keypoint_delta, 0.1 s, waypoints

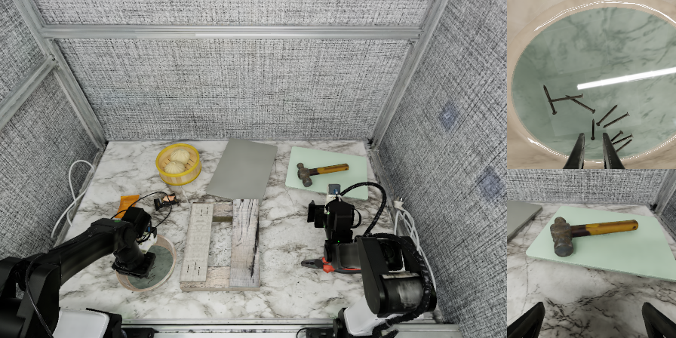R 242 798 517, 7 42 90, 100 -5 -6, 92. L -334 857 311, -1 100 -5, 98 0 -20, 14. Camera 872, 0 77 64, 100 0 0

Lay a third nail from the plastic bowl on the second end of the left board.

R500500500 L501505505487500501514500496
